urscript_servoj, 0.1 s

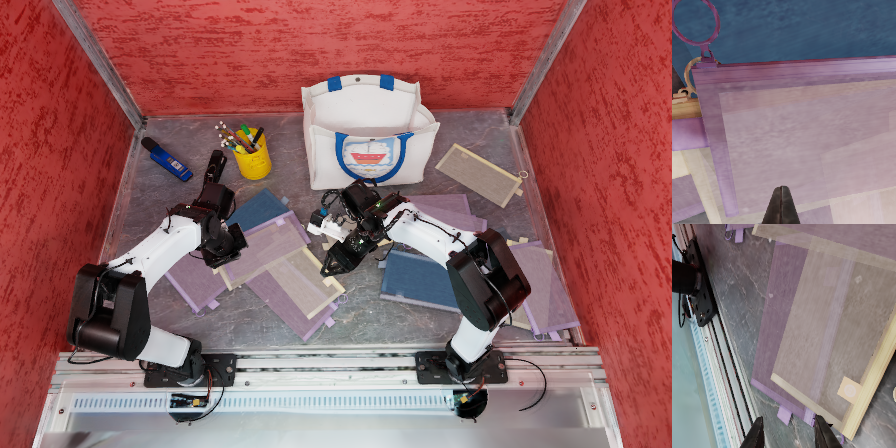R joints 37 99 66 -45 -45 -11, 203 -9 103, -30 64 -71, 69 -37 -62, 30. L joints -15 86 52 -47 6 -41, 264 220 55, 13 -13 -98, 43 -89 17, 0. Camera -142 -30 982, 47 0 -88, -1 -100 -1
servoj([0.6411, 1.7205, 1.1491, -0.7892, -0.7879, -0.1988]) # right
rq_move(175) # right
servoj([-0.2549, 1.4925, 0.9075, -0.8149, 0.0981, -0.7190]) # left
rq_move(255) # left

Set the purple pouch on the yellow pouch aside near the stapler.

servoj([0.6106, 1.7626, 1.1259, -0.6537, -0.8717, -0.0482]) # right
rq_move(172) # right
servoj([-0.1818, 1.5258, 0.9472, -0.9435, 0.0344, -0.6595]) # left
